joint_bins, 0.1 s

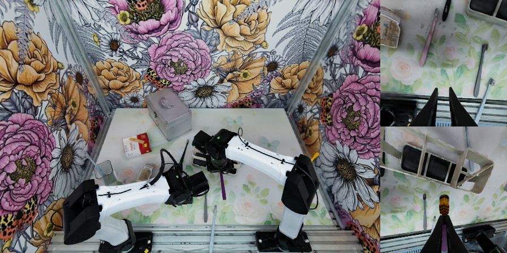R joints 50 105 91 -76 14 47, 252 -73 150, 20 -17 -96, 1 -98 18, 8. L joints -65 81 56 -59 -18 -65, 151 102 107, 32 5 -95, 3 -100 -5, 20. Camera -140 55 883, 65 0 -76, 0 -100 0

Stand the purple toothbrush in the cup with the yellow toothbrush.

123 117 116 133 132 126 0 125 140 138 126 136 129 60
